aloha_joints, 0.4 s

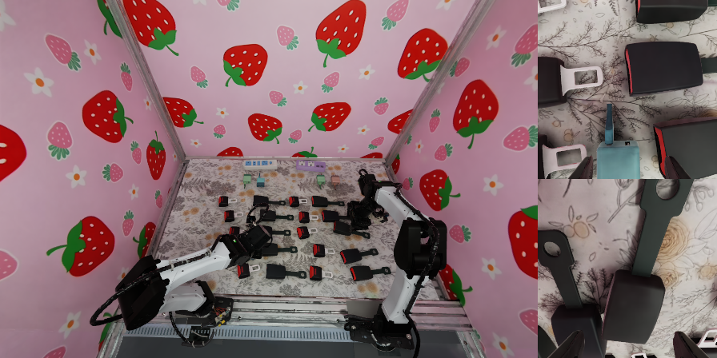R joints 7 115 90 -66 -11 93, 369 -230 69, -3 19 -98, -100 -7 2, 65. L joints -45 70 37 -34 -21 -42, 221 170 68, 51 0 -86, 2 -100 1, 52. Camera -108 49 903, 62 9 -78, 13 -99 -1
[-0.788, 1.213, 0.640, -0.598, -0.368, -0.730, 0.55, 0.121, 2.003, 1.567, -1.145, -0.194, 1.618, 0.68]

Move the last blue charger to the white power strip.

[-0.844, 1.178, 0.584, -0.614, -0.422, -0.801, 0.54, 0.083, 1.942, 1.436, -1.033, -0.268, 1.737, 0.69]
